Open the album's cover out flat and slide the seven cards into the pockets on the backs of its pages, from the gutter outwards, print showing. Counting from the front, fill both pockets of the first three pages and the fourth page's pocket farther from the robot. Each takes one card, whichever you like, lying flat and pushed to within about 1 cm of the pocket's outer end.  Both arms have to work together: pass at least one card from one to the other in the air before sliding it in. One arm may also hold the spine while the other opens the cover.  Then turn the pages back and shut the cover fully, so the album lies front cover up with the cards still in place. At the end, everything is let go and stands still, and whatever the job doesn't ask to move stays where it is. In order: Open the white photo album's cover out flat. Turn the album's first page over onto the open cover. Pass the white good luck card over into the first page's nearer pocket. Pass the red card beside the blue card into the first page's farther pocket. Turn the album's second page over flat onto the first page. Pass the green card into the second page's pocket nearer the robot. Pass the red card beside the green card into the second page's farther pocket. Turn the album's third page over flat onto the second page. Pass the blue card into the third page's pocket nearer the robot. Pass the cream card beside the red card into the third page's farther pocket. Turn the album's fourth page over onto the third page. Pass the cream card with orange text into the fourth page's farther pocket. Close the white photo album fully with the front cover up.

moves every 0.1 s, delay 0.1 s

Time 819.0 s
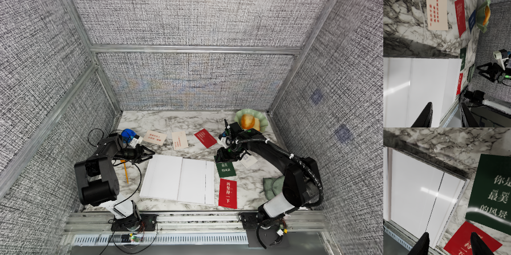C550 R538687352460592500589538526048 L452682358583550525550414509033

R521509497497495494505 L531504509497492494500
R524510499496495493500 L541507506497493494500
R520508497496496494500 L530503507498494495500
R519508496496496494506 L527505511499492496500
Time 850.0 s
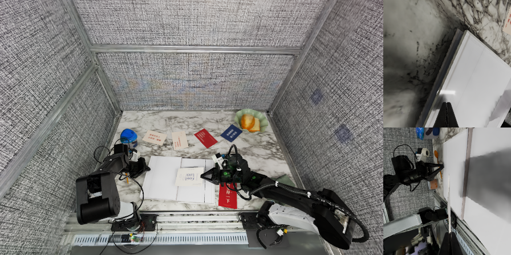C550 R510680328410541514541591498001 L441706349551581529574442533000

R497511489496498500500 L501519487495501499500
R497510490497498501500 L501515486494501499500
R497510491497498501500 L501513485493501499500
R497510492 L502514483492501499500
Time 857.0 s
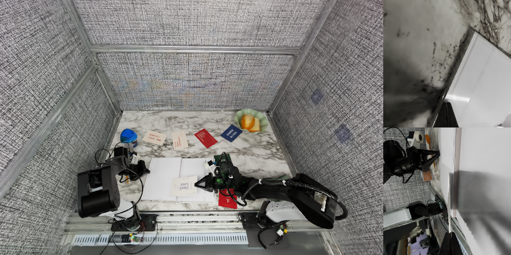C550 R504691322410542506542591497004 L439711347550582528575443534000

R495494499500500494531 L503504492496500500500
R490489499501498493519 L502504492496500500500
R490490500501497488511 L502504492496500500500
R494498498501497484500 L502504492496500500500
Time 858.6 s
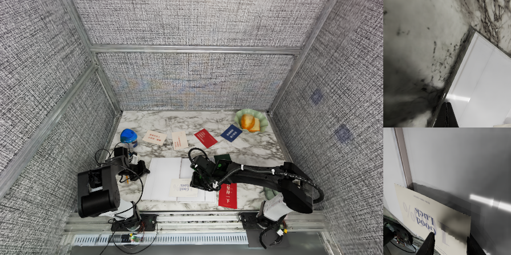C550 R502698323459591505591541493035 L439711347550582528575443534000

R478504496 L502504492496500500500
R472505496 L502504493496500500500
R469505496 L502504493496500500500
R468505497 L502504493496500500500
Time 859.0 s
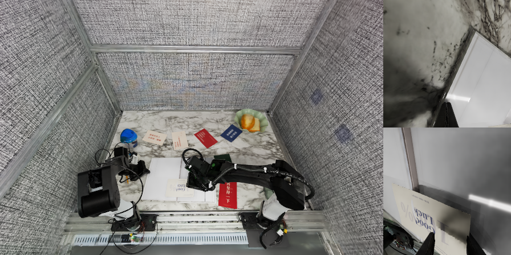C550 R496699323461592505592539494035 L439711347550582528575443534000

R468504497498500502500 L502504493496500500500
R469503497498500503500 L502504493496500500500
R475502497498500503500 L502504493496500500500
R478501497498500503500 L502504493496500500500
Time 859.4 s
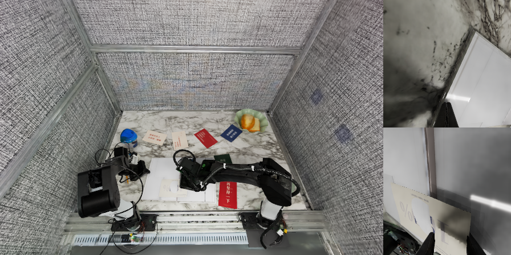C550 R487701323462592505592539494035 L439711347550582528575443534000

R480501497498501503500 L502503493496500500500
R481500497498500503500 L502503493496500500500
R482500497498500503500 L502503493496500500500
R485499497498500503500 L503503493496500500500
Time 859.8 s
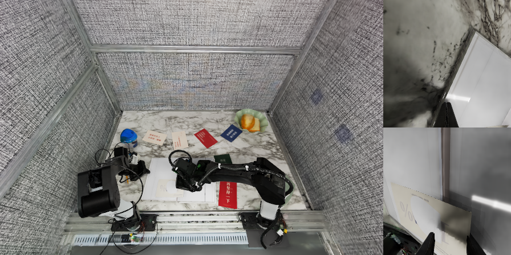C550 R484701323462592505592539494035 L439711347550582528575443534000

R485499497498500503500 L503503493496500500500
R485499496497500503500 L503503493497500500500
R484499496497500503500 L503503493497500500500
R487499496498500503500 L503503493497500500500
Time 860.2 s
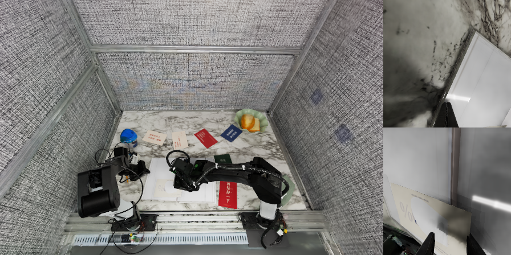C550 R481702324462592505592538494035 L439711347551582528575443534000

R490498496498500503500 L502503493496500500500
R491498496498500503500 L502503493497500500500
R491498496498500504500 L502503493497500500500
R492497496498499504500 L502503493497500500500
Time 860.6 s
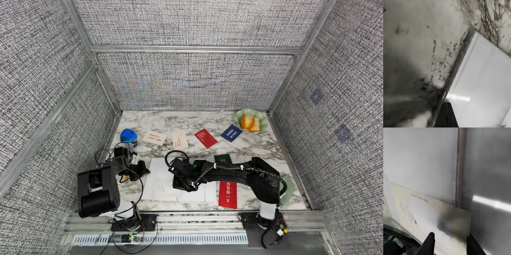C550 R481702324462592505592538493035 L439711347551582528574442534000

R492498496498499504500 L502503493496500500500
R492498496498499503500 L502503493496500500500
R492498496498499503500 L502503493496500500500
R494498497498499503500 L502503493497500500500
R495497499 L502503493497500500500
R497497500 L502503493496500500500
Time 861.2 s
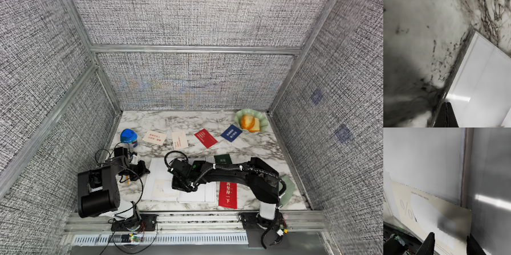C550 R479702322461592503592540493035 L439711347551582528574442534000

R498497501 L502503493496500500500
R499498502 L502503493497500500500
R499498502 L502503493497500500500
R499498502 L502503493497500500500
R499498502 L502503493496500500500
R500498502 L502503493496500500500
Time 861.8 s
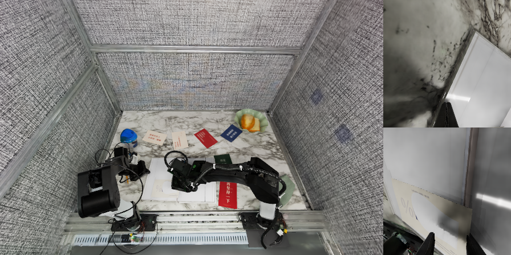C550 R479702322460591502591540493035 L439711347551582528574442534000

L502503494497500500500
L502503493497500500500
L502503493497500500500
R501498501 L502503493496500500500
R501496502 L502503493496500500500
R500493501 L502503493496500500500
R499490501 L502503493497500500500
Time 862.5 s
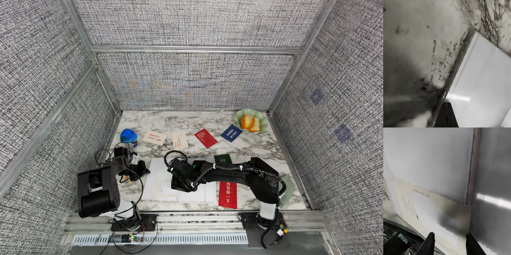C550 R478701322459591503591541494035 L439711347551582528574442534000

R501491499 L502503494497500500500
R503492499 L502503493496500500500
R504494498500500506500 L502503493496500500500
R504493499501500514500 L502503493496500500500
